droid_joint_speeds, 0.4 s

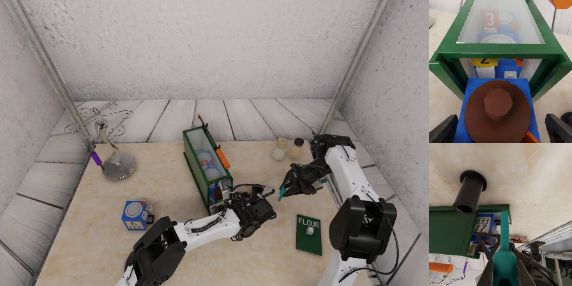R joints -8 112 106 -92 -33 68, 346 -267 183, -3 56 -83, -98 -16 -7, 23. L joints -62 134 109 -49 -60 -73, 366 -62 106, 83 29 -47, 34 -94 3, 94. Camera -75 5 863, 69 -4 -72, -4 -100 2

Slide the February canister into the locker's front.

[0.00, 0.00, 0.01, 0.00, 0.01, 0.02, 1.00, -0.13, 0.01, 0.19, -0.52, -0.03, -0.36, 0.00]
